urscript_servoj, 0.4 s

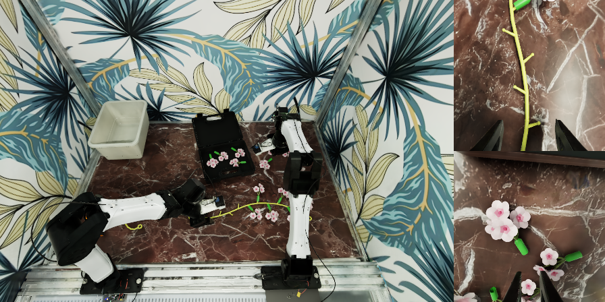R joints -2 139 128 -71 -3 -108, 504 -310 56, 12 5 -99, 95 27 13, 20. L joints -50 98 52 -14 15 26, 214 -23 39, 9 -54 -83, -99 -17 0, 55. Camera -99 -74 880, 60 -2 -80, -2 -100 1
servoj([-0.0367, 2.4251, 2.2287, -1.2385, -0.0565, -1.8806]) # right
rq_move(201) # right
servoj([-0.8780, 1.7053, 0.9043, -0.2403, 0.2647, 0.4499]) # left
rq_move(106) # left

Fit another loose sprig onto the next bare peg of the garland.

servoj([-0.0385, 2.4195, 2.2011, -1.2191, -0.0616, -1.8814]) # right
rq_move(200) # right
servoj([-0.8780, 1.7053, 0.9043, -0.2403, 0.2647, 0.4483]) # left
rq_move(103) # left
